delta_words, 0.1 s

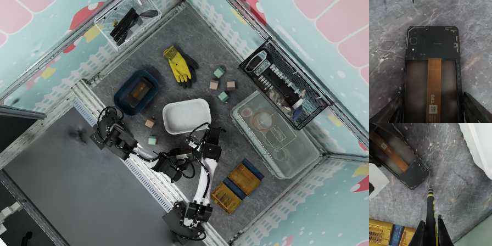R 109 1386 -51, 1 100 0, 40 0 92, 15. L 1 1501 -100, 59 78 18, 30 0 -95, 73. Camera 1517, 0 100 5, 100 0 0

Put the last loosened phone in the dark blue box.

R right 28 up 19 near 18 tipnear 1 cw 6 tipleft 1 close 15 L close 42
